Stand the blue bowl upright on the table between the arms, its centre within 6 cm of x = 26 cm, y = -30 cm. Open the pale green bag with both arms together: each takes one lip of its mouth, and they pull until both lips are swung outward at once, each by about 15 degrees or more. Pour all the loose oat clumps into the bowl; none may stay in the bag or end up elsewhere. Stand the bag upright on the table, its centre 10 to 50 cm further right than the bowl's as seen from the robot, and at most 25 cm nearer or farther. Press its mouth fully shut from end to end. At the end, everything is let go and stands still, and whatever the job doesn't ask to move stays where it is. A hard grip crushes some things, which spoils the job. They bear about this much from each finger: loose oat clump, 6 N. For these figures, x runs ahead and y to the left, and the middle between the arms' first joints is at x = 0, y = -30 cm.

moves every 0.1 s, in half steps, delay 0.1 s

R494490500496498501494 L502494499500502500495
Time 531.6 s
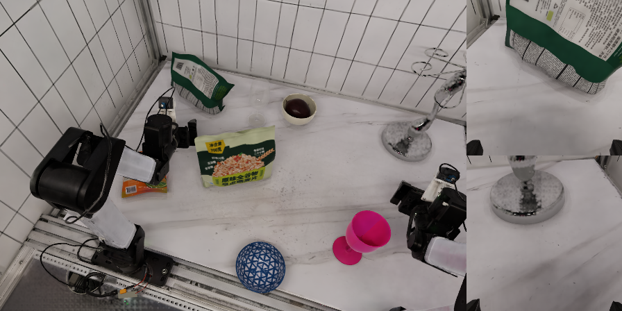C557 R628686344537547580590503456093 L461681399512538592599493490093

R489480499492496502494 L504490499498506501495
R477452501485492505490 L505474496499512503493
R466420506480488504493 L508456498499518504495
R471432507482490503500 L507454502503516503500
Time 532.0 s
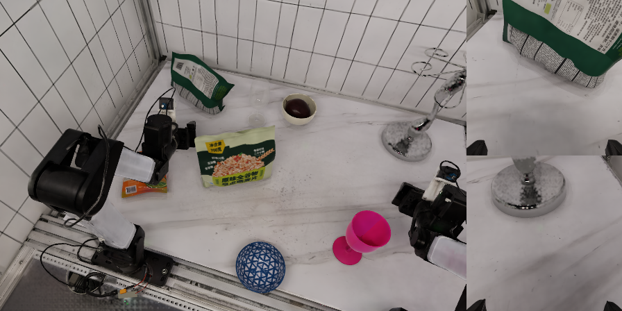C557 R626683344535551578590503457083 L461682397514541590599493488086

R452446494471486507492 L513446502502522506495
R432464483455482512492 L516444497496528508495
R413462483457476509489 L515438495496530508493
R411454484464476507492 L518436497498532507495
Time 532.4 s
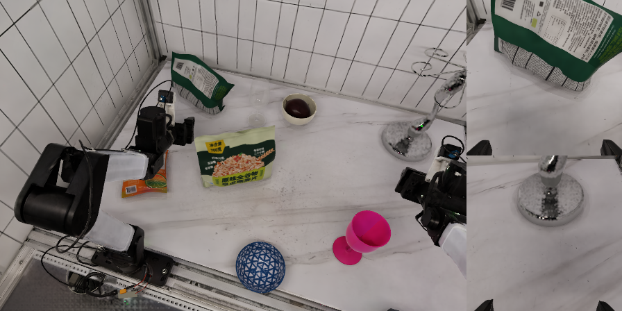C557 R619670347527560575594502465072 L462674397521541589598495479079

R417474475466478506500 L519452492494530508500
R419486475468478504493 L517464488492530509494
R416482480471478503493 L517460488494528506495
R414476485475476501500 L515452489495528506500
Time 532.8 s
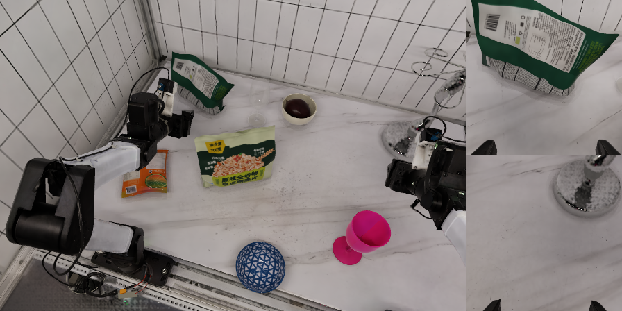C557 R605664347515571569598501478061 L464667397531544584594497467072

R413474483481476500495 L518446490497528505495
R416480480483478499495 L515442489498530507495
R418488477483478499500 L515444487498528507500
R420488472486480496495 L515444487497528505495
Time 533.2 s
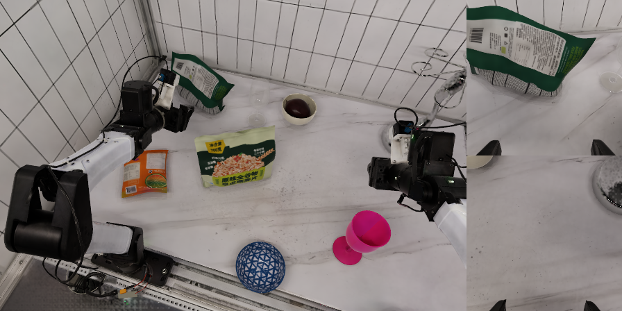C557 R590661345505577564600499493055 L466661397539547579590498456066

R422486470490480495495 L516446485497528505495
R422488465492480494500 L516446485497530505500
R424484465496480493495 L517450480497530505500
R424478465500480492500 L518454478497530505500
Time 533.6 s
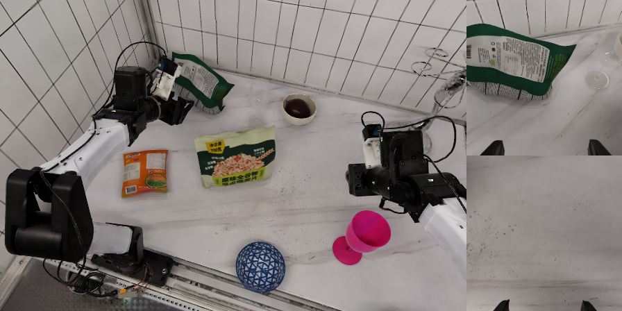C557 R575662341498581558600497508050 L468653396547550573584500446062

R424476465501480491500 L517462474497528505500
R453476477503488495500 L512474479497522503500
R457478476503488495500 L515478474497522503492
R451480471503486495500 L518480469497524503492
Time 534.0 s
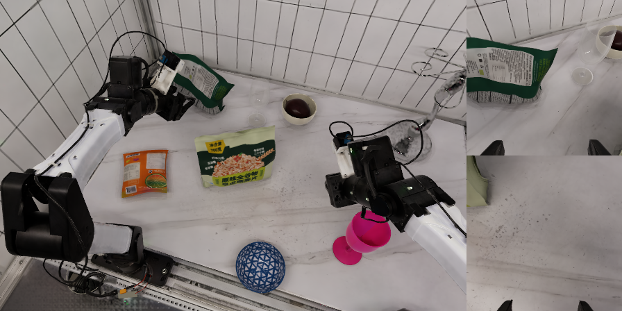C557 R563662336494583556598493521046 L470648393554552567578501437060

R432480464502480493500 L520476464497526503500
R428484455502478493493 L525474459499526503500
R433488454502480493493 L528474454499528504500
R439494452502480493500 L530476449499528504500
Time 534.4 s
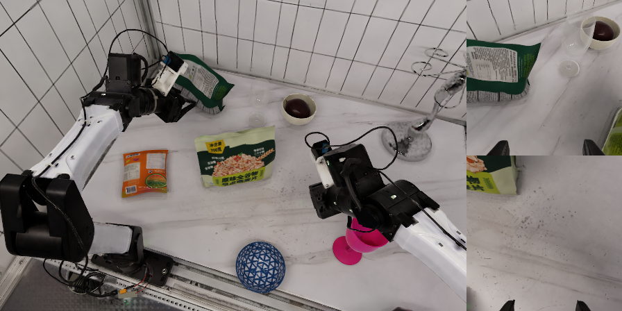C557 R551662330489584554593490534042 L472648389558555559571500430054

R446498448501480491500 L532470446501530504492
R449504443501480491500 L533468444503530501492
R451510438499480490500 L533470444501530502500
R455518435499480490500 L532472442501530502500
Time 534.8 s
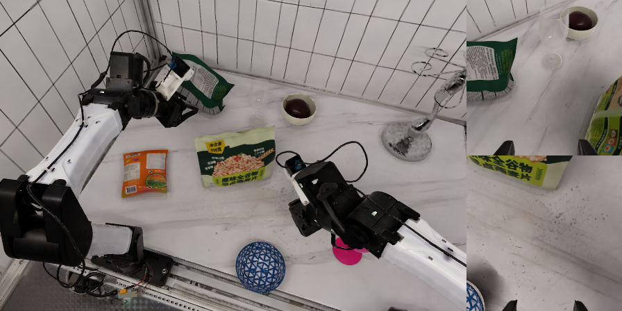C557 R539663321484584552587487548040 L475647383563559551563500422047

R458522433499480490500 L534470441501530502500
R463524434498480488500 L532472442501530502500
R467524433498482488500 L532470440500530500493
R470526430496482489500 L530472441500530500493
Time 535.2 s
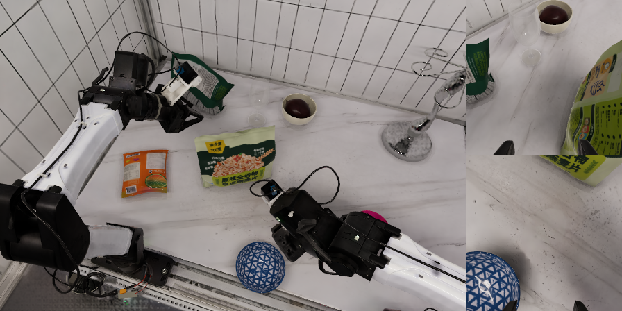C557 R529665310479585548578484561040 L479646376567561542553500415045

R474532430496484489500 L530472441500530500500
R480538429496484487500 L530472441500530500500
R482538428498486486500 L530472441500528500500
R486534433498486488500 L528472443500528500500
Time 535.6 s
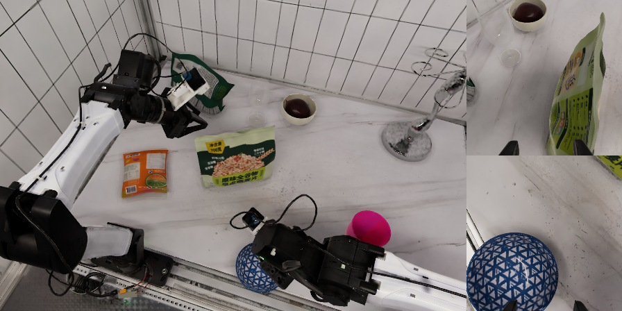C557 R522669298476587544568483571040 L483645369570564532542500409040

R497526455499494490500 L521474454500522500500
R500522466501496491500 L517474459499518498500
R501520470501496491500 L516478464499516498500
R500522466501494491500 L516478464499516498500
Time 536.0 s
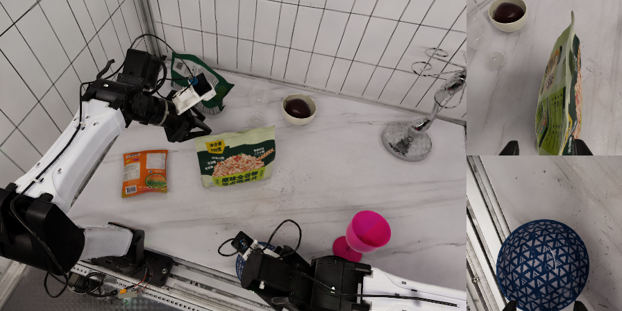C557 R519672289475588541562482576040 L486644364571566526534500406040

R500520473501496491500 L515476468501516496500
R502516479501498491500 L512476471501514496500
R504514484502498493500 L511476474501512496500
R505512488502498493500 L513476475501512496500
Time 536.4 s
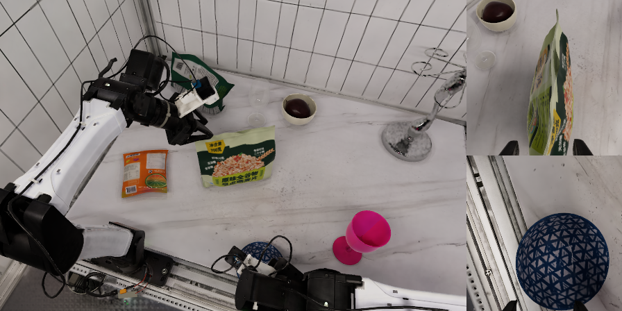C557 R517674284475589539559481579040 L487644361571567522530499405040

R505510488502498493500 L514476477501512496500
R505512488502498493500 L512478477501512496500
R504512486502498493500 L510478478501510496500
R506510492503500495500 L509480481500508494500
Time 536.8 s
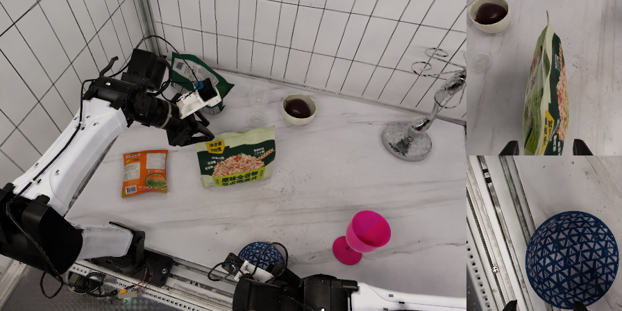C557 R516675281475589538557481580040 L488643360571567519527499404040

R508508498503502495500 L509480482500508494500
R511506501503502495500 L508480485500506494500
R509506503503502495500 L508480485500506494500
R511506503505502494500 L507480487502506493500
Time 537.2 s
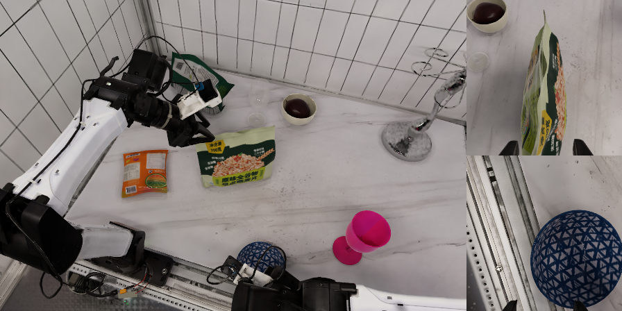C557 R516676281475589538556482581040 L489643359571568519526499404040

R511506503505502494500 L507480487500506494500
R511506501503502495500 L507480487503506495500
R509506501 L503484491503504497500
R506504500 L502492493
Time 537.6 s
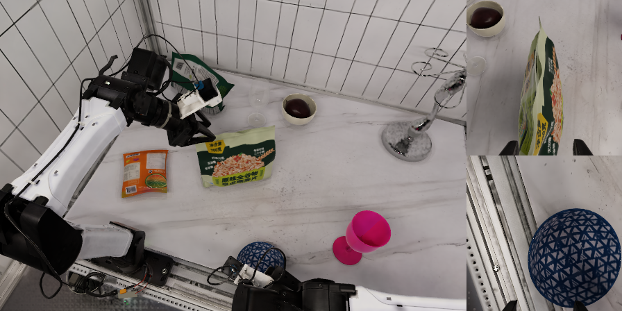C557 R516676281476589539557480580040 L489642358573566517524499403040

R504502499
hold
hold
hold
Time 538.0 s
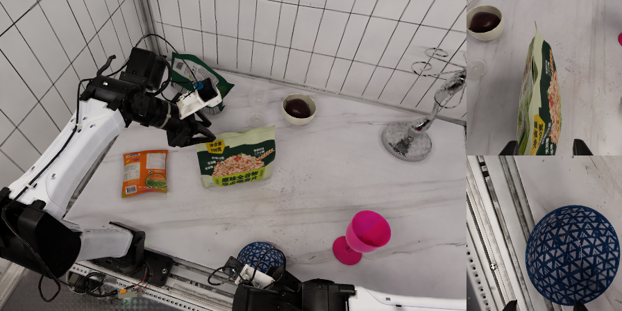C557 R517676281477589540557479580040 L489641357574565517523499403040

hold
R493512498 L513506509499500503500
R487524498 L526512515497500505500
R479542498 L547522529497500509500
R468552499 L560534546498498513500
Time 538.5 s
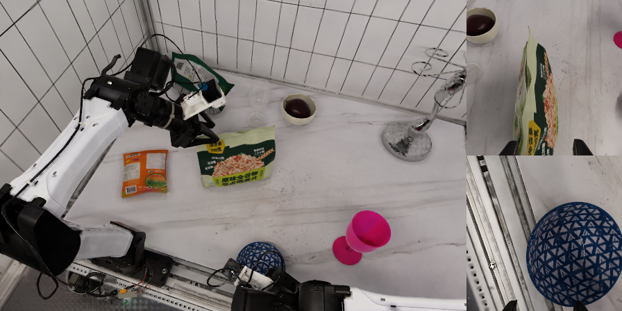C557 R517679280479590539556478580040 L493641356574566514520498402040

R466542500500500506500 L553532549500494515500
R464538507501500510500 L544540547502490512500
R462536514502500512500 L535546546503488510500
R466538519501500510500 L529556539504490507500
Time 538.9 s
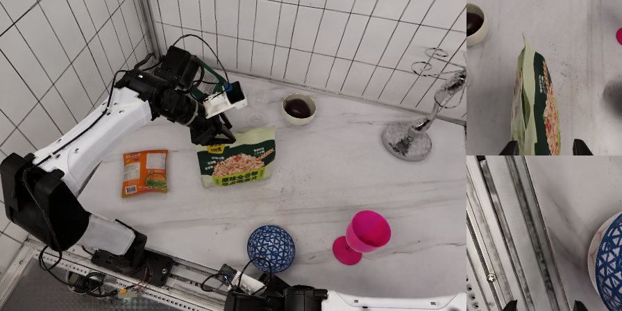C557 R515688280481590539556477580040 L502646360571570510517497401040

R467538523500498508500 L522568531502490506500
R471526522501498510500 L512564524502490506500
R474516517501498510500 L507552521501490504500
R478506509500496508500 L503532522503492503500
